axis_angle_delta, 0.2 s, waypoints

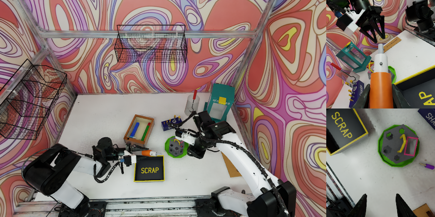R 209 -191 164, 15 28 -95, 87 -50 -1, 43. L 209 22 148, 5 -100 -5, -78 -1 -63, 28. Camera -124 -49 874, 64 -2 -77, -3 -100 0

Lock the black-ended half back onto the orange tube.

right position: 5.3 -6.0 -3.9; rotation: 0.82 -0.57 0.04 12.1; gripper: 4.4
left position: 0.0 0.0 0.0; rotation: 0.14 -0.32 -0.94 0.6; gripper: 0.0
